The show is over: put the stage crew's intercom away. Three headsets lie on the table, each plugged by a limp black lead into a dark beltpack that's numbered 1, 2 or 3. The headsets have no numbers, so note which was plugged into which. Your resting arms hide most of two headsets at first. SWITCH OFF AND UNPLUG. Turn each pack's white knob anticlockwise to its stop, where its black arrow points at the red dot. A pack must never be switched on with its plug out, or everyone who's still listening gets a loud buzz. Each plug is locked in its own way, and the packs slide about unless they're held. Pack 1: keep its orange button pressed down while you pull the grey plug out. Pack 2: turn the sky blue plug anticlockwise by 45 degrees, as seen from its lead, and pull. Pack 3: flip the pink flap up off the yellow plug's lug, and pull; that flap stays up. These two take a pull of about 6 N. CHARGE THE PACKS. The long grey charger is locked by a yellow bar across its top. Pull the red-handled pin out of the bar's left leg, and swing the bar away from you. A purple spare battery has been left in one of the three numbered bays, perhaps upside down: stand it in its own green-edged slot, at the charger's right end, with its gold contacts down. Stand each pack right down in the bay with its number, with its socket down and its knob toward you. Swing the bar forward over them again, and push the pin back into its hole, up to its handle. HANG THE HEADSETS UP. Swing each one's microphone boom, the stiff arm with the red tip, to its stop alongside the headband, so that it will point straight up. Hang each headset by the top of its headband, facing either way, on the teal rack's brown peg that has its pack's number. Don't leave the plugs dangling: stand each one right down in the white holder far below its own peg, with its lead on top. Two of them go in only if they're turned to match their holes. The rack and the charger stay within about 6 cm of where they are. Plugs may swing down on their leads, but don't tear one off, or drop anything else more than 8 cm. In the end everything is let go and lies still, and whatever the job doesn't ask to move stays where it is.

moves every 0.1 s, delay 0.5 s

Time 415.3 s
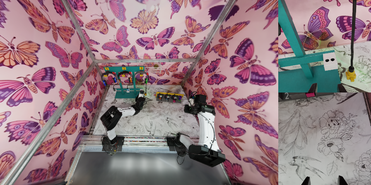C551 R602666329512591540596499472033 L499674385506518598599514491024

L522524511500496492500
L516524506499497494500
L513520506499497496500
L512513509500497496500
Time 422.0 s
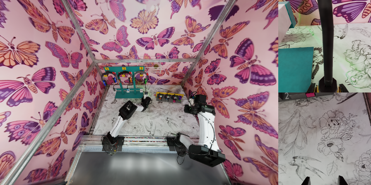C551 R602666329512591540596499472033 L516702400506531595600505492027

L481477502499497500490
L484479502
L486476502501498498490
L489474502502499497490
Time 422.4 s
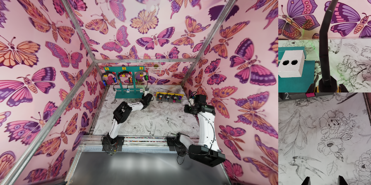C551 R602666329512591540596499472033 L515683398504532595600502495027

L492474500502500497490
L495474499503500496490
L497475498503501496490
L497475498503501496490
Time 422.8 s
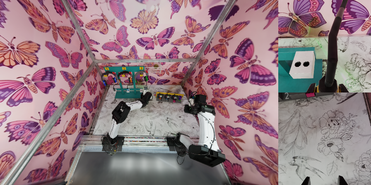C551 R602666329512591540596499472033 L510684399500535594600505498027

L497475498503501496490
L497479499502500497490
L497488499
hold
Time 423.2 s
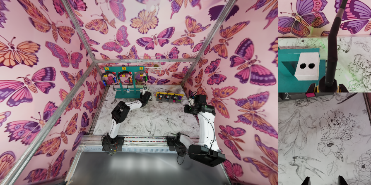C551 R602666329512591540596499472033 L509683399500535594600505498027

L500505500
L500504500
L501503501
L500502501
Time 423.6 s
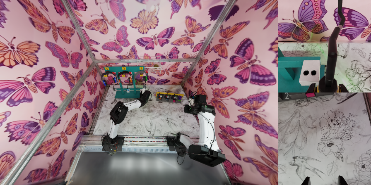C551 R602666329512591540596499472033 L509676399501532595600501498027

L501502501
L501502501
L501502501
hold
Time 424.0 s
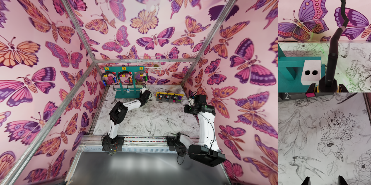C551 R602666329512591540596499472033 L508677399501533594600502498027

hold
L489501506497500500490
L478500510494499500490
L479499509494499499490
L484496513492500499490
L494492514490502498490
L499491512492502498490
L500502512492502499490
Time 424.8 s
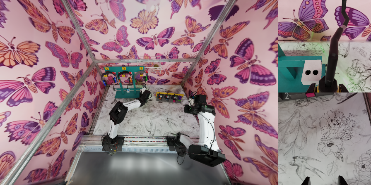C551 R602666329512591540596499472033 L506678400500536593600503499027

L500518509490502502490
L501522510489502503490
L501518509490501502490
L501512506493501501490
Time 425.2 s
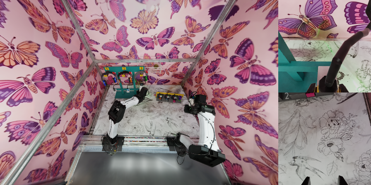C551 R602666329512591540596499472033 L501673406500541591600500500027

L501512503495501501490
L501515501497501501490
L502515501
L501515502
